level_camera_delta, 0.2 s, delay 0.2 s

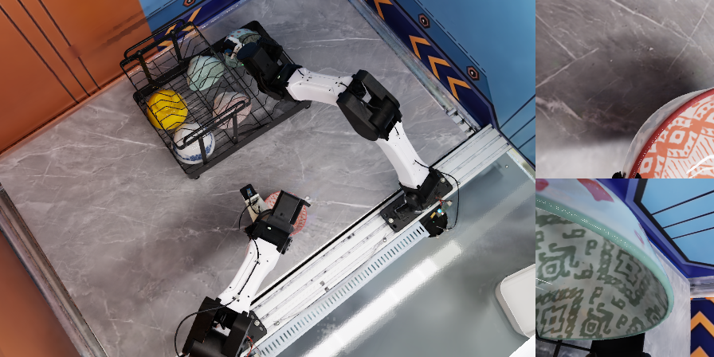R -23 1337 774, -11 50 86, 39 -77 50, 19. L -11 1349 280, -12 93 35, 86 -8 50, 5. Camera 1426, 0 96 28, 100 0 0

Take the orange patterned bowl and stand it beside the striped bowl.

R544470450485500504508 L500440543539503512495
